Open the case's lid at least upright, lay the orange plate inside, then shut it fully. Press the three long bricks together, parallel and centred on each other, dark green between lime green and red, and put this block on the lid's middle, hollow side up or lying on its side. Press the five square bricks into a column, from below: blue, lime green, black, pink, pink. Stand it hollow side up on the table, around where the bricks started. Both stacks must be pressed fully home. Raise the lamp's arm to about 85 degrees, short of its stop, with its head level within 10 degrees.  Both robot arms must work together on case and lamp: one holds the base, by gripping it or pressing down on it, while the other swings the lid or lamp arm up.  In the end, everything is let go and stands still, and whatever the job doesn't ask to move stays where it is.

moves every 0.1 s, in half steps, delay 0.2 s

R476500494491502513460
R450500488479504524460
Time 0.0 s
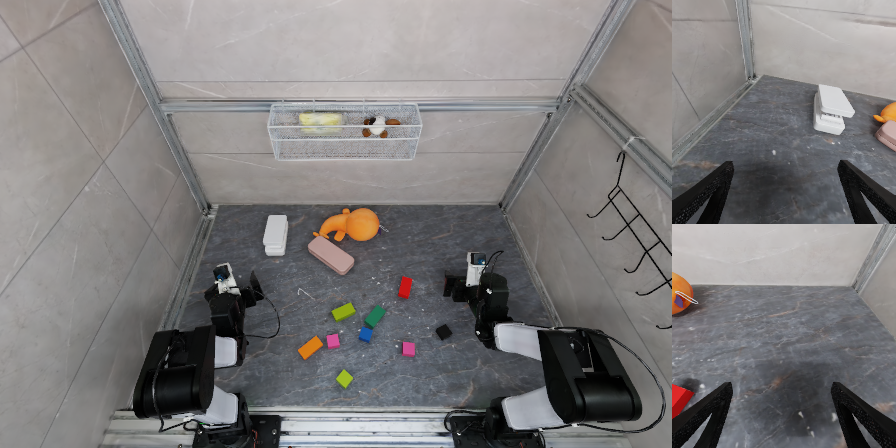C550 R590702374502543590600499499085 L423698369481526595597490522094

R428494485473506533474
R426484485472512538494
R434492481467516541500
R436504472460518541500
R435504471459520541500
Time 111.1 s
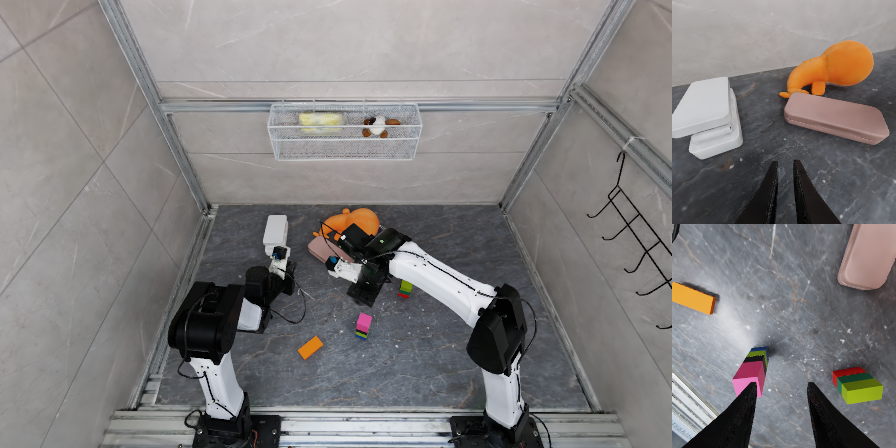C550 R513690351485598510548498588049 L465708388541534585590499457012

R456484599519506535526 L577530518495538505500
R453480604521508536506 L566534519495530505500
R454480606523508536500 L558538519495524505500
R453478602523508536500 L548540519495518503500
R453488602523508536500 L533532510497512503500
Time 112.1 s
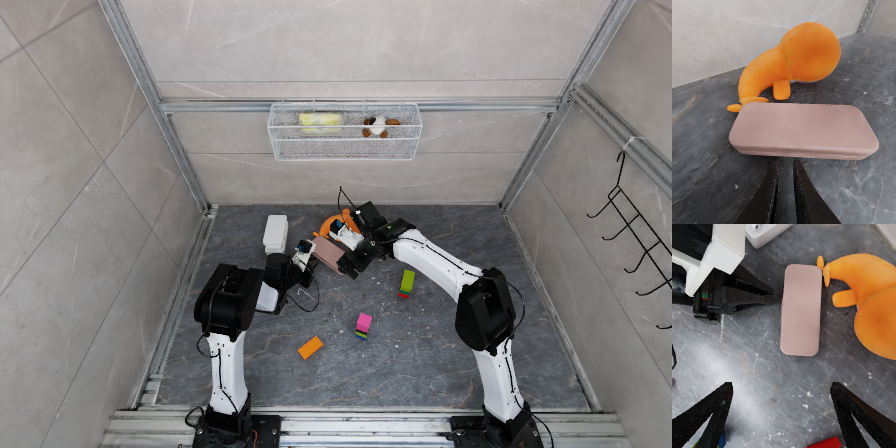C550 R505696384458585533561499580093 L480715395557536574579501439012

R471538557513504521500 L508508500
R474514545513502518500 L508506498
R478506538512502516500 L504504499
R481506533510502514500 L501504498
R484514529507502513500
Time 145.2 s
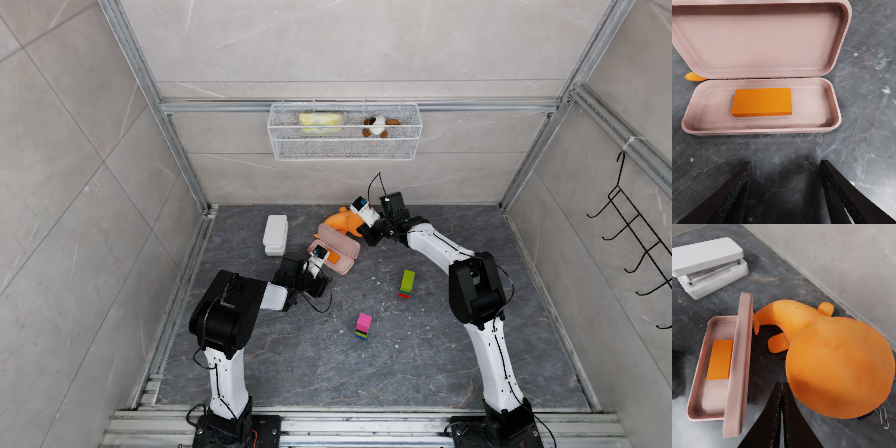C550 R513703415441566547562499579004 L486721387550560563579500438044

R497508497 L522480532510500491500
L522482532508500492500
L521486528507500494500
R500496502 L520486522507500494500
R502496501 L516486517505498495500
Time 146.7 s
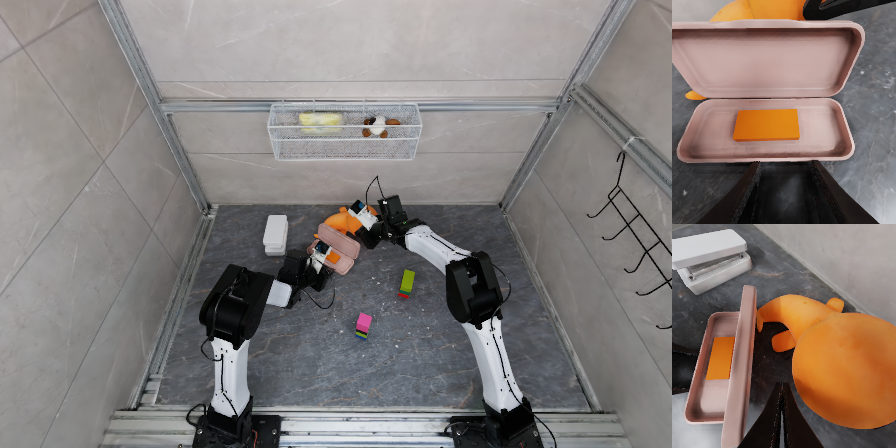C550 R512705414441566546561500579004 L489720392551555566579499439044

hold
R488498484
R476496469
R466496455
R457480451
R455454458509504504500
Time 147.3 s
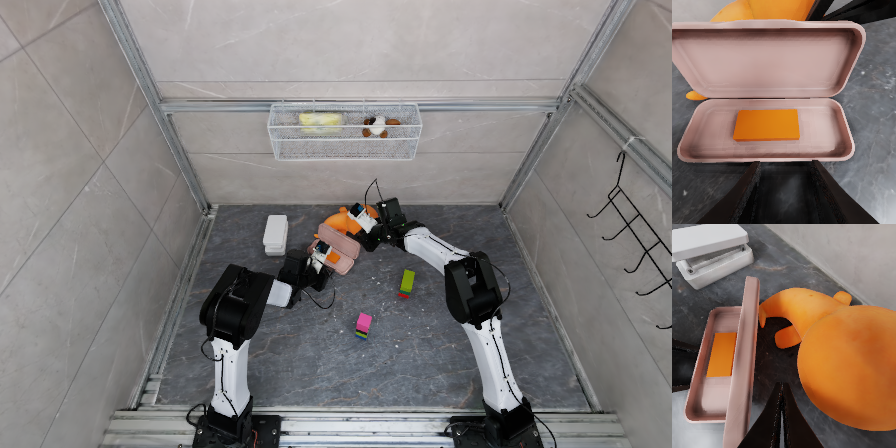C550 R510711409442570542560502580004 L489720392551555566579500439044

R456444461510506506500
R458446465510506506500
R466452471510506506500
R474458478508508506500
R485438487508508506500
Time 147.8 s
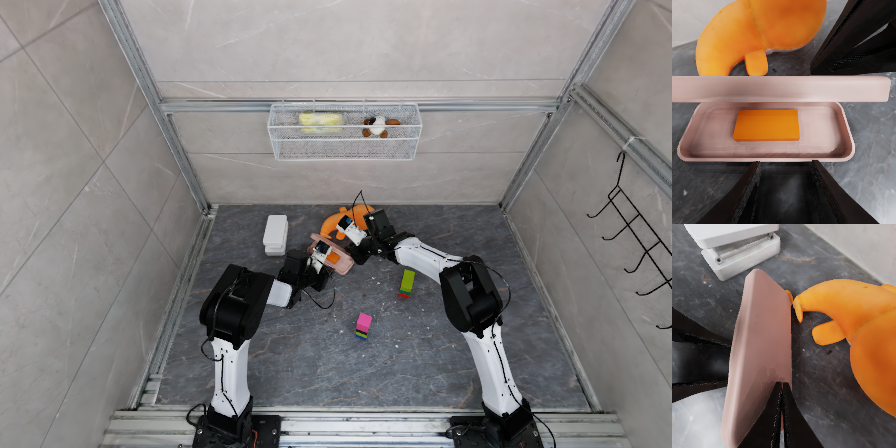C550 R502709399441570541558501581004 L489720392551555566579500439044

R490416494508508506500
R494418499510508506500
R496428501508506506500
R495444503507506504500
R497456503505504505500
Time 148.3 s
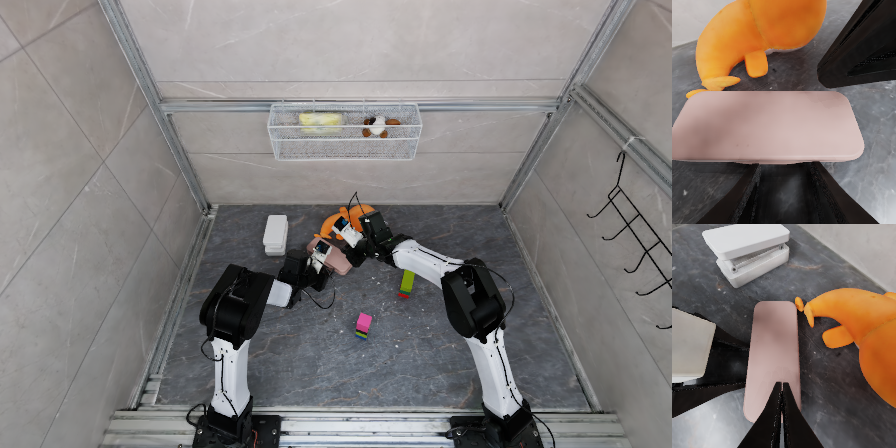C550 R500705398441569543559500580004 L489720392551555566579500439044

R497456505505504505500
R495456505505504505500
R495456505507504504500
R495462505507504504500
R497478503
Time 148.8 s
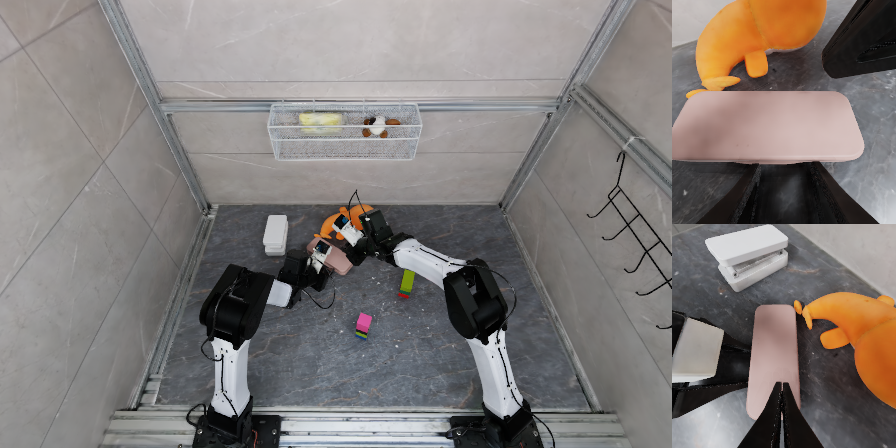C550 R500702398441568544561500580004 L489720392551555566579500439044

R499496502
R501506504
R500508502
R500508502
R500508502
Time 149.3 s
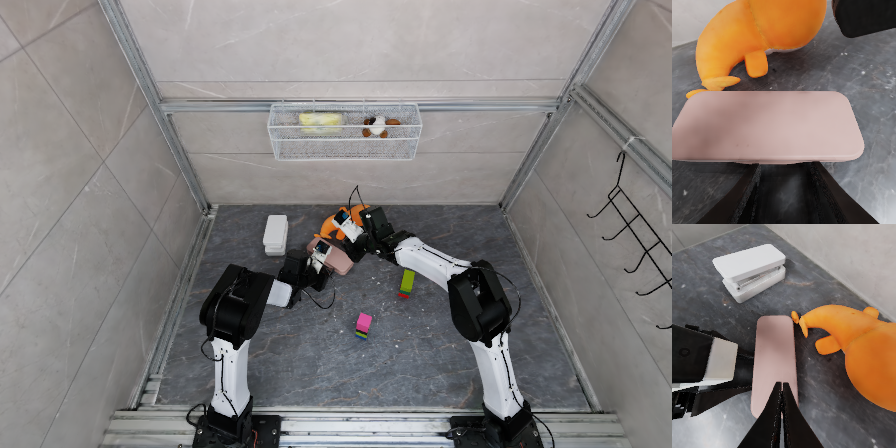C550 R500698398441566546562499579004 L489720392551555566579500439044

R500510500
R500510500
R501512498
R501512498
R501512498
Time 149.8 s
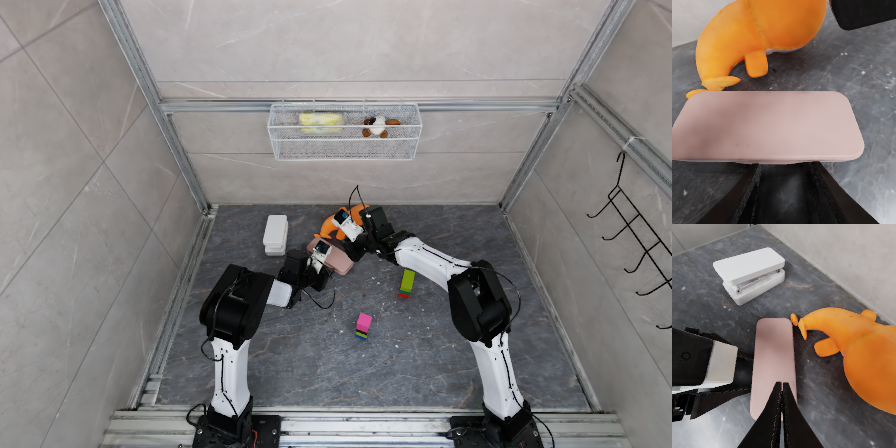C550 R500697398441565547562499579004 L489720392551555566579500439044

R501512498
R501512498
R501512498
R501512498
R501512498
R501512498
R501512498 L494496493
R501510498 L488494486
R500508500 L479468480
R500506500 L469444475498496500500
R500504500 L470450477
L466452486491494504500
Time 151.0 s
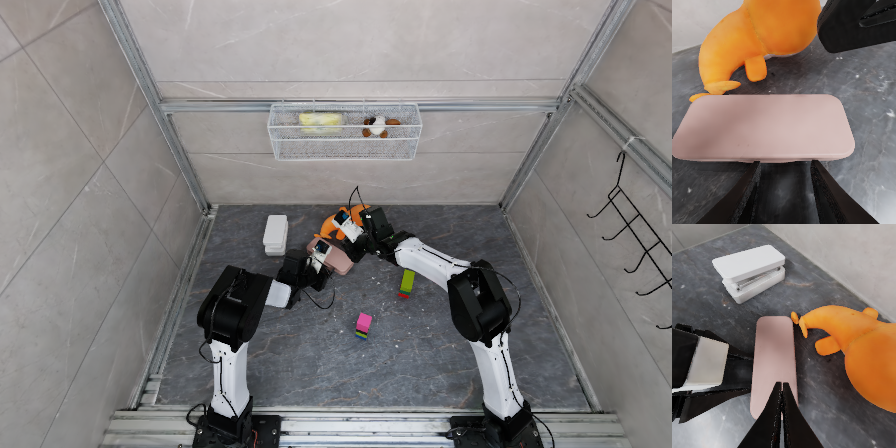C550 R500698398441566547562499579004 L489715391552553567579500438044

L461466491481490507500
L458464498475488508500
L465472500481490507500
L460468504481486507500
L452474506475482508500
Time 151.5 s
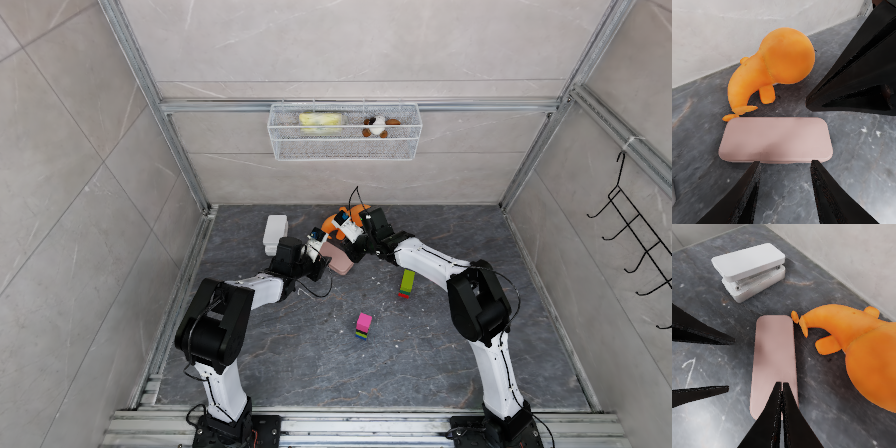C550 R500699398441566546562499579004 L486697392551552568580500440044

L443464512471480509500
L429464528470472511540
L415478533466466512540
L421508523464468511531
L415540525458466512511
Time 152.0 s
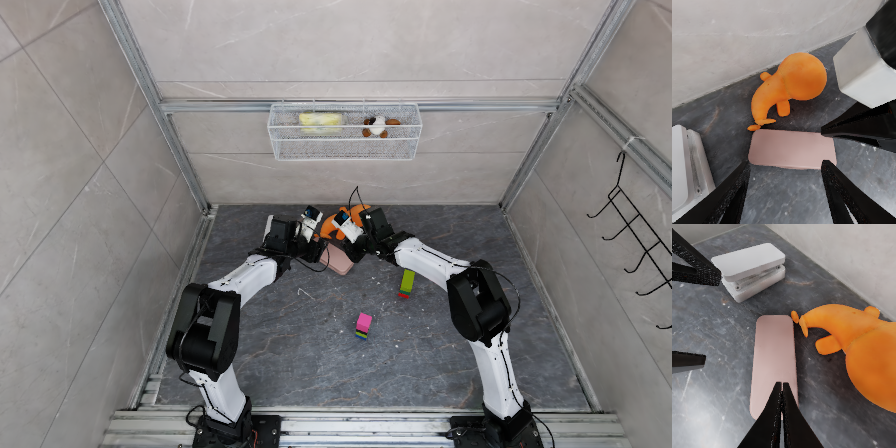C550 R500699398441566546562499579004 L479682400542558570586499449086

L412572528450464514506
L421578523454466513500
R488500501509492494495 L415570525456464513500
R474498504520484489495 L414560525456464513500
R472496505522482488500 L424552525462468511500
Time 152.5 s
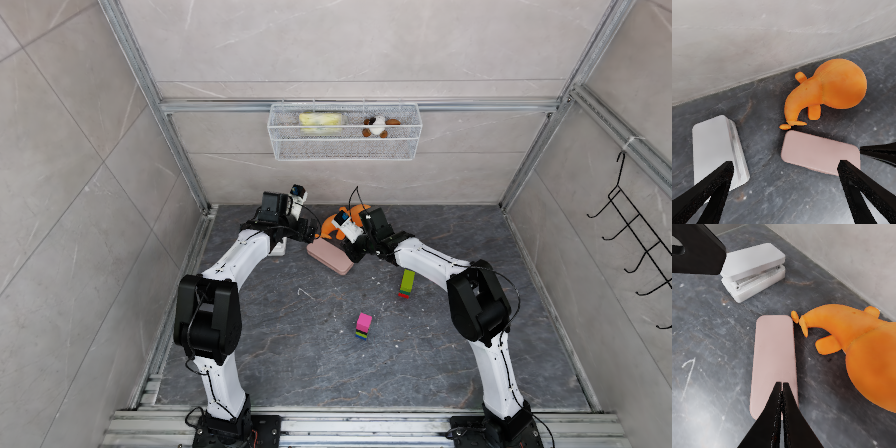C550 R500699398441566546561499579000 L469683408530569566593496463094

R463488507530480487500 L415556525460464512500
R460478512536478487500 L410568520454462513500
R465472515535482490500 L422568517458466512500
R465472515535482490500 L420588511458468512500
R465474517536482489500 L422608501457468510500
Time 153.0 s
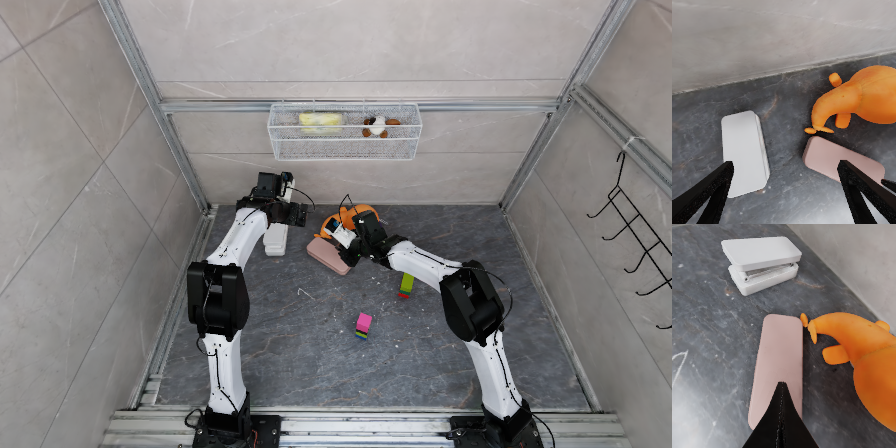C550 R494702397441566547550483585000 L457683420515578561598496481094

R465474517536482489500 L424614508459470510500
R459476516540480486500 L429628505462472511500
R452474516543478483500 L436632499465474510500
R463474515536482487500 L452608487471480509500
R461472516538482487500 L463576482477486508500
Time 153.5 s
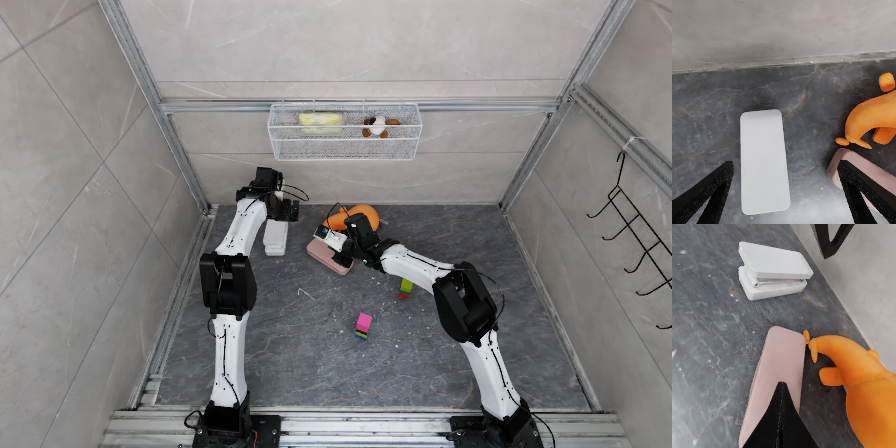C550 R489702398441562551538466586000 L450696425506585552600497493094

R461472516541480484500 L469548483485490506500
R453472518547476482500 L470536485487490505500
R448474515551474479500 L470536487487490505500
R446474513551474479500 L470536487487490505500
R446472515551474479500 L474534488489492505500
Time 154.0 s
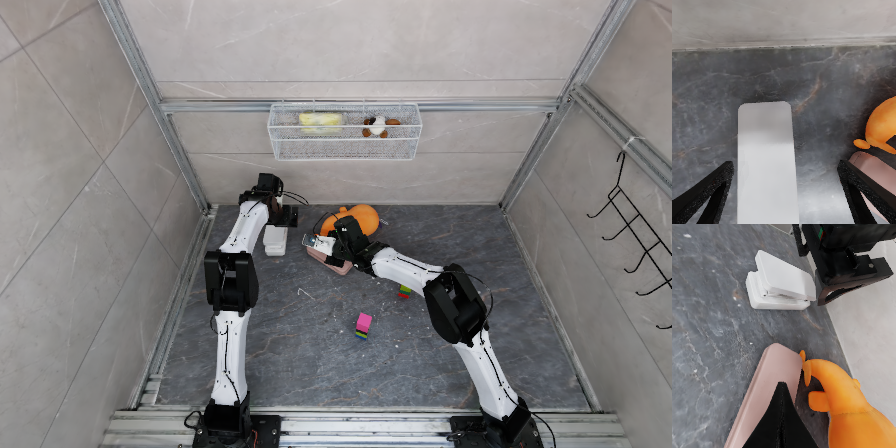C550 R481701399440558555521445581000 L448701425504588548600498495094

R448470517553474479500 L483532488490494502500
R448468517553474481500 L493522489492498502500
R450472514553476479500 L500516492
R448472515551476479500 L502514493
R448482513551476479500 L503510495
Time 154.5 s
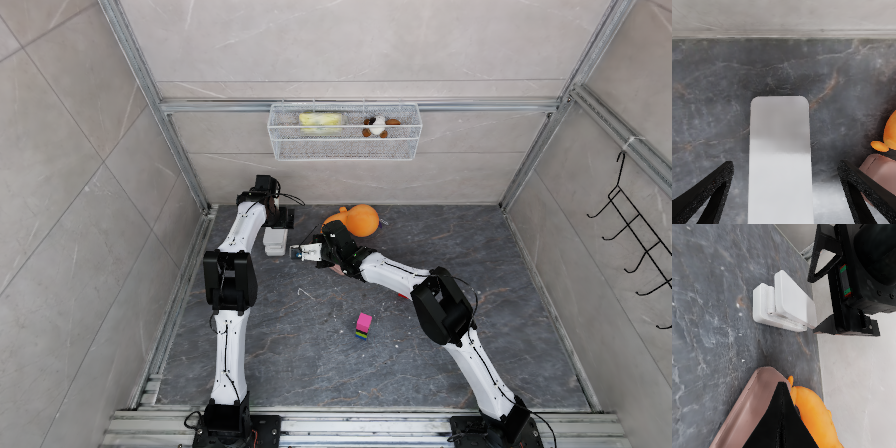C550 R471702400437550559497422563000 L444704423500590544600500499094

R448490513553476479500 L503504497
R451510512549478480500
R455520511545482483500
R460518512540486486500
R470500511531490492500
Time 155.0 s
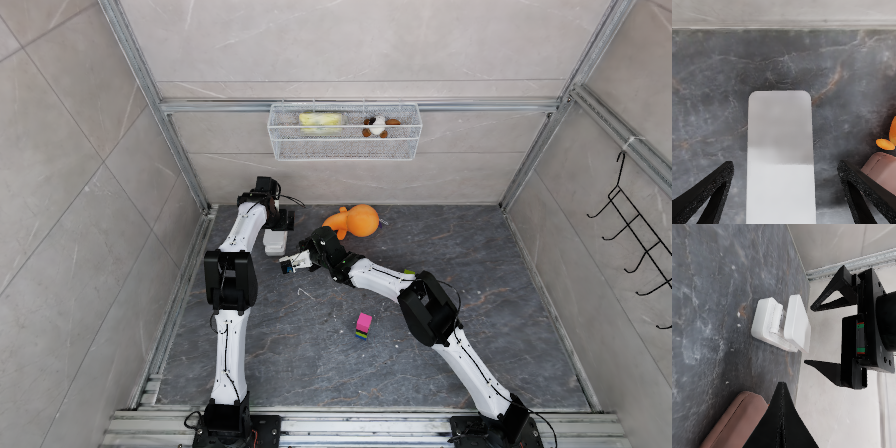C550 R462708401434544561478411540000 L444705423500590543600500499094

R475486514524494498500
R479476515519498502500
R480478517517498504500
R481490513513500503500
R482498511511498502500
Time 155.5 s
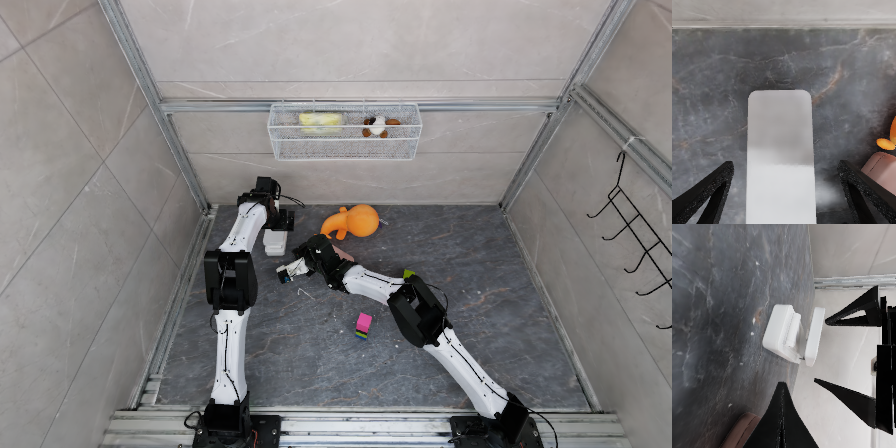C550 R459711402433541563473409531000 L444705423500590543600500499094

R483500508508500500500
R483496508509500502500
R485490508509500502500
R487486505509500502500
R489484505507500502500
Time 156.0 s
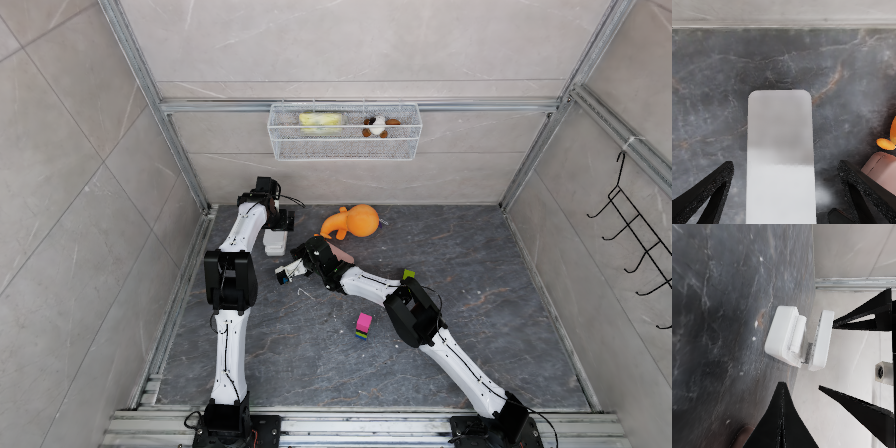C550 R458714403433540563472408529000 L444705423500590543600500499094

R491480504507500502500
R491480504507500502500
R492482502507500502500
R492480502505500503500
R492482502
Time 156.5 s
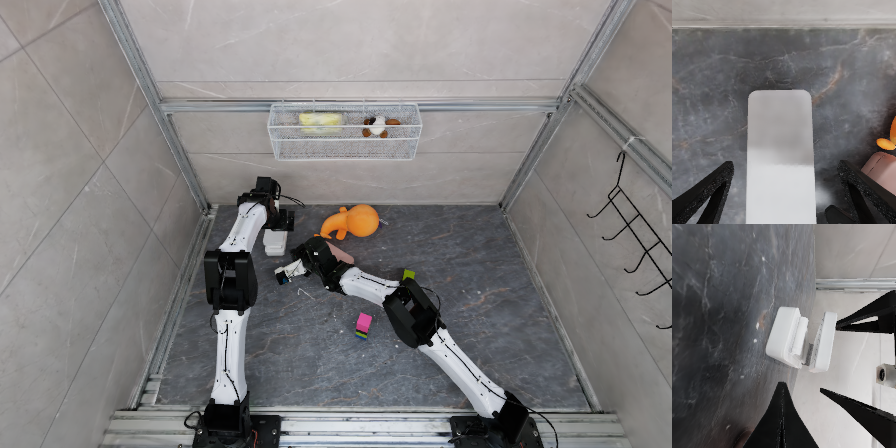C550 R457715404433540563472408528000 L444705423500590543600500499094

R494486501
R499494502
hold
hold
hold
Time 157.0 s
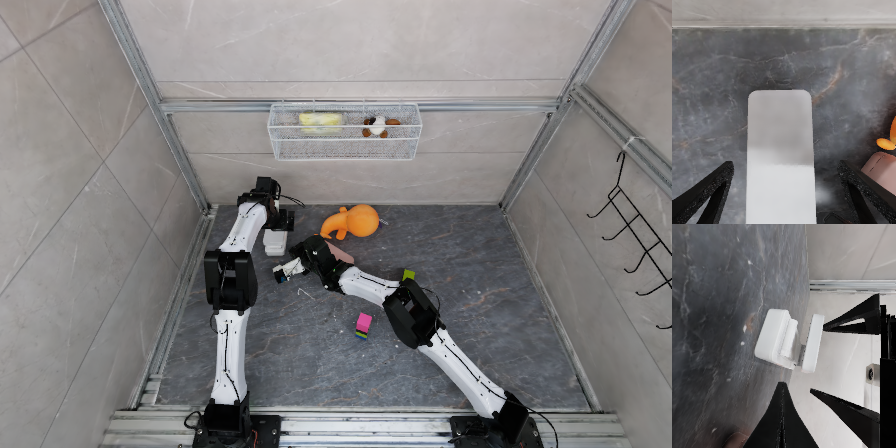C550 R456712404433538564473407526000 L444705423500590543600500499094

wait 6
L499508502
L497516505500498500500
L497520505
L497516505
L497520505
L497524505500496500500
L495530503
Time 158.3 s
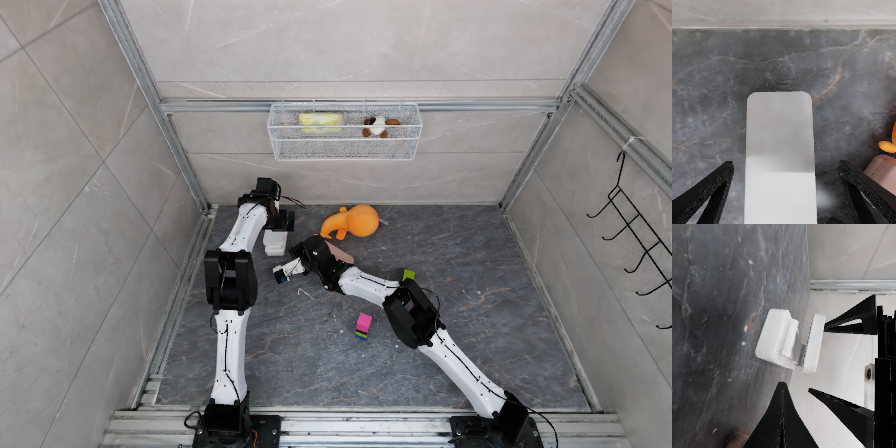C550 R456712404433538564473407526000 L444706424500590544600500499094

L495534503
L495522505
L495514505
L495516503
L494516501
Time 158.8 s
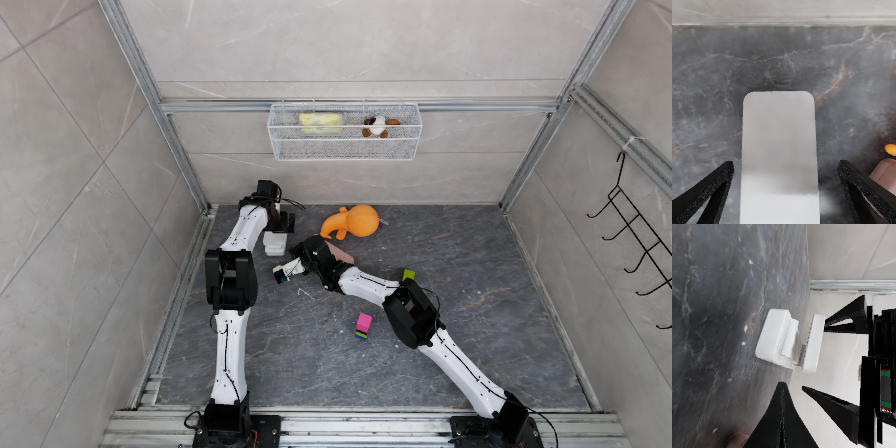C550 R456712404433538564473407526000 L445709424500590545600500499094

L494516501
L494518499
L494516499
L494516499
L496516499
L496512499
L496504499
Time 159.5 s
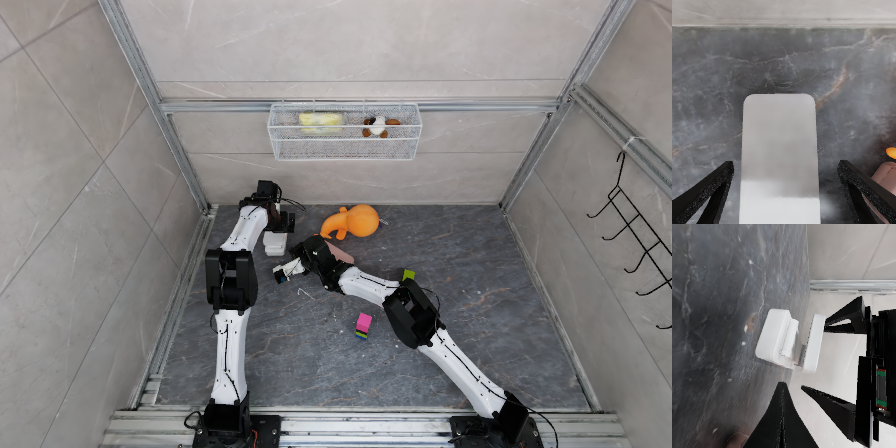C550 R456712404433538564473407526000 L444710424500590544600500500094

hold
L498496500
hold
L502496500
L502496500
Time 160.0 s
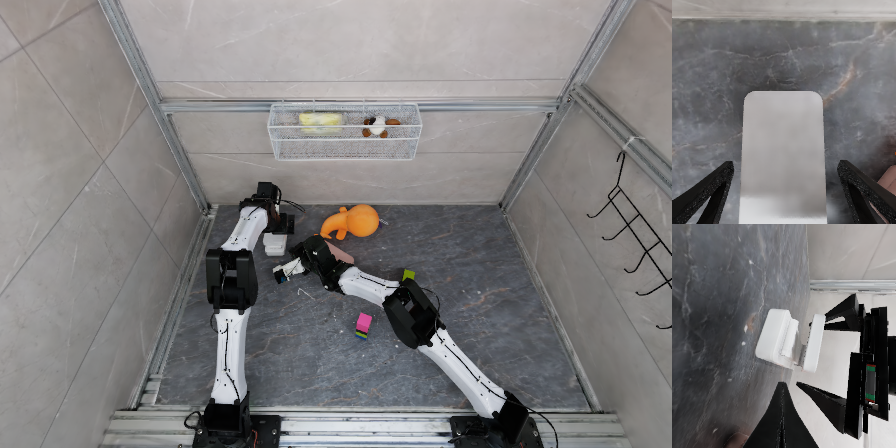C550 R456712404433538564473407526000 L444711424500590543600500501094

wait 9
L500496500500500500463
L500498500500500500463
L500496500500500500481
L502498500500500498492
L502498500500500498492
L502498500500500498492
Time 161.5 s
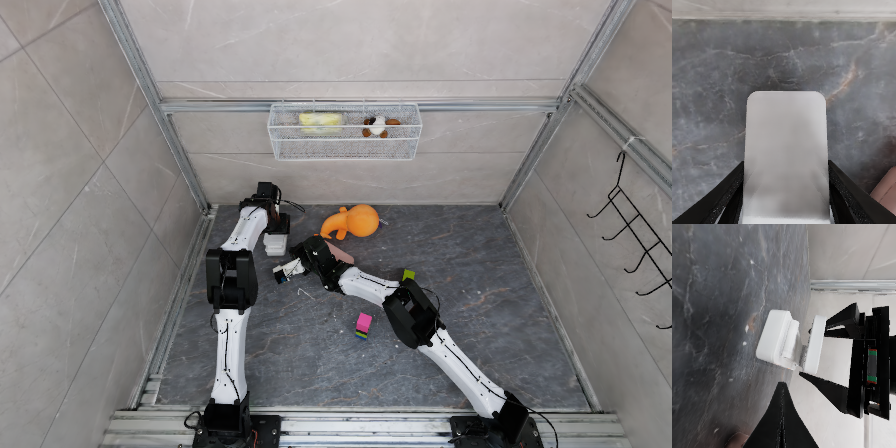C550 R456712404433538564473407526000 L443711424499590543600501501066

L511500493500502498490
L516502488497502497490
L517502486
L516502482
L519502477
L519504477
L521504478
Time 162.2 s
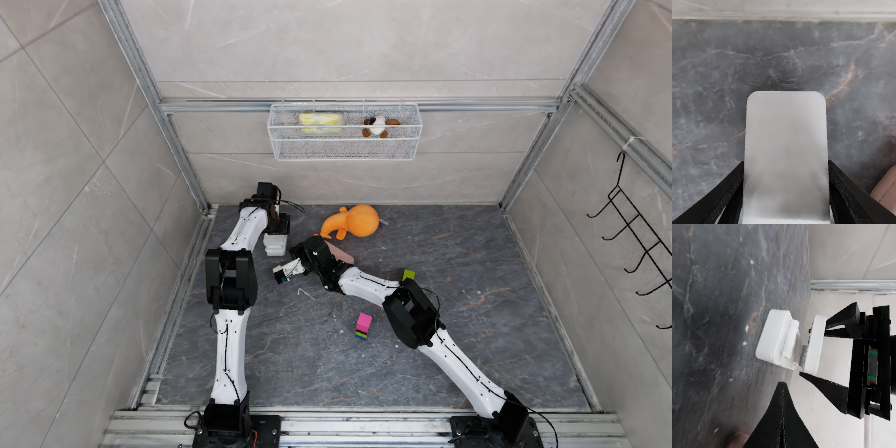C550 R456712404433538564473407526000 L443711423499590544600500502066

L515500486
L509498494500500500490
L509498494
L509498494
L511498493
